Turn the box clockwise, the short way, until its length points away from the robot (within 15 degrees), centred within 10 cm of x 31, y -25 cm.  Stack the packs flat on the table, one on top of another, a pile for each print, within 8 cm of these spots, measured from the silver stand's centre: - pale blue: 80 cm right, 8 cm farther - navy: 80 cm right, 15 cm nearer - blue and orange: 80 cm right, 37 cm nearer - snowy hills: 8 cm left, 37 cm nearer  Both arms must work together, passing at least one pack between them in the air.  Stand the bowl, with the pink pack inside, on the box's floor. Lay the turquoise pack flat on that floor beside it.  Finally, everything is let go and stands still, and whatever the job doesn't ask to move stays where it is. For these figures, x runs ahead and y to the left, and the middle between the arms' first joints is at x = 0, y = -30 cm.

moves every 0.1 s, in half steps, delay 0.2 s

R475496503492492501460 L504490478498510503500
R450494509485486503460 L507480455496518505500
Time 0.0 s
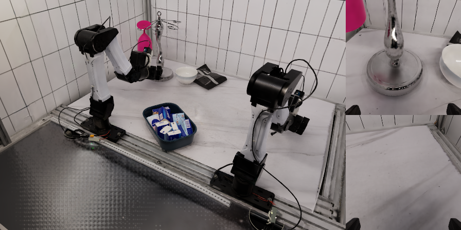C536 R622662466560545567573503432090 L477656558534533588594496466090

R423488514478478503460 L509468432496528509500
R412484516473474502479 L515464418494536511500
R426490508470478503488 L518478421489536514500
R427492507468478503500 L518494413485538519500
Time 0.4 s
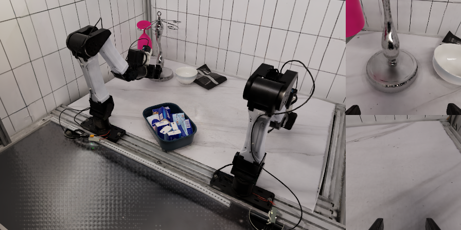C536 R613661468553550569579501439037 L477650552539532586592497460090

R425494506468478503500 L518504408481538521500
R429492504469480501500 L514504413483536519500
R428490502469480501500 L512500411483538519500
R426488501466480502500 L514494410483540519500
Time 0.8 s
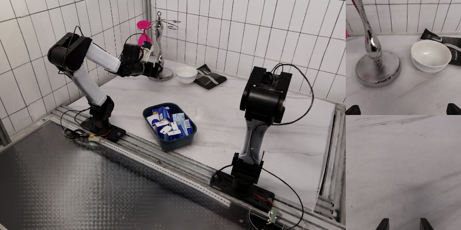C536 R600660471541560569587496451030 L479643541551536578584500445090

R430488502469480501500 L517488415487538517500
R427486500469480501500 L517476412488538516500
R426488498469480501500 L515478411488540516500
R428488498470480500500 L512480416488536516500
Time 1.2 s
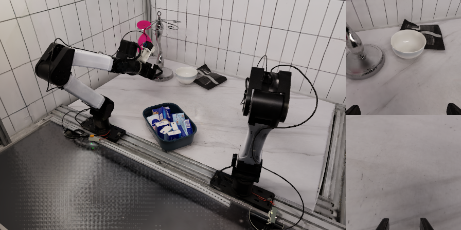C536 R587658473531570565593492464030 L481640529560543567573503432090

R427488500469480501500 L511476413488538516500
R426494498466480502500 L511476407488538516500
R431498498466482502500 L508476413489536514500
R430496496466482502500 L507474409489536514500
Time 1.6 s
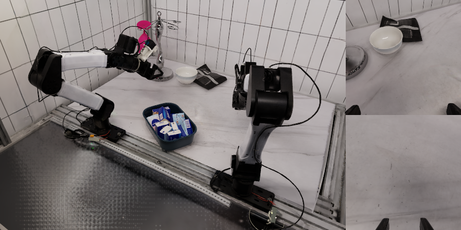C536 R574655475521578559597489479030 L483636517568549554560504420090

R426496494466482502500 L505472408488536516500
R431494495468482503500 L504474415489534514500
R426492494468480503500 L503470414489536514500
R424492494466480504500 L500472412489536514500
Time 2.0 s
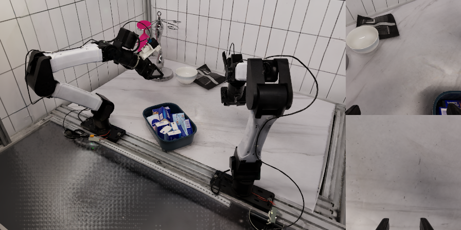C536 R561654478513586550599488494030 L486630505573555540545504411090

R425494493468480506500 L500472414490534513500
R420494492466480504500 L499472419491532511500
R420494489464478505500 L496478426490528513500
R423494492466480504500 L496480436491524511500
